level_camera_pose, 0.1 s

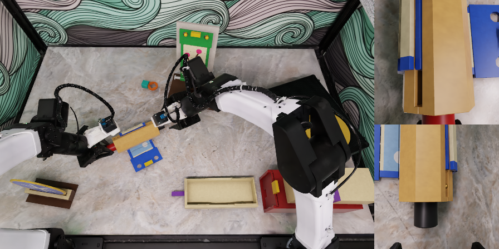R -51 634 359, -64 76 4, -44 -41 80, 55. L -232 663 265, 52 82 22, 47 -6 -88, 24. Camera 708, 1 88 47, 100 -1 0
R487659340436576504456459580055 L442666316552582522547494412024

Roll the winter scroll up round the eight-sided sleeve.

R486661339445582484451484586058 L440665321542582540550516415000
